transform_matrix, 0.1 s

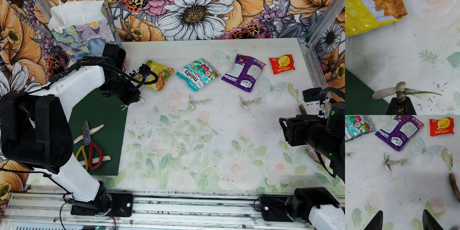R 234 -279 160, 73 11 -67, 14 -99 0, 46. L 368 221 76, 17 -22 -96, -73 -68 3, 11. Camera -20 30 702, 45 7 -89, 3 -100 -6
right matrix: 0.664 0.142 0.734 0.234 0.093 -0.990 0.107 -0.279 0.742 -0.003 -0.671 0.160; gripper: 0.046
left matrix: 0.662 -0.729 0.173 0.368 -0.694 -0.684 -0.225 0.221 0.282 0.028 -0.959 0.076; gripper: 0.011

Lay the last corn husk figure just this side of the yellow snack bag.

right matrix: 0.665 0.142 0.733 0.234 0.093 -0.990 0.107 -0.279 0.741 -0.003 -0.672 0.160
left matrix: 0.453 -0.881 0.139 0.384 -0.838 -0.474 -0.271 0.190 0.304 0.006 -0.953 0.076; gripper: 0.009
